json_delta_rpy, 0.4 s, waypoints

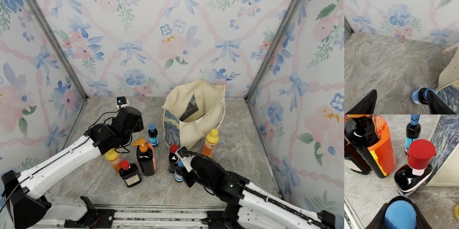R 175 -90 166, 56 56 -61, 71 -71 -1, 31. L 346 137 272, 85 8 -52, 14 -99 8, 70. Camera -112 -52 856, 64 1 -77, 1 -100 0

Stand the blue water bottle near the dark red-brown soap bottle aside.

{"right": {"position": {"x": -1.7, "y": -18.1, "z": 49.8}, "rotation": {"roll": 2.1, "pitch": 3.8, "yaw": -4.0}, "grip": 0.00}, "left": {"position": {"x": -73.2, "y": -108.0, "z": 38.4}, "rotation": {"roll": 12.8, "pitch": -10.0, "yaw": -14.9}}}
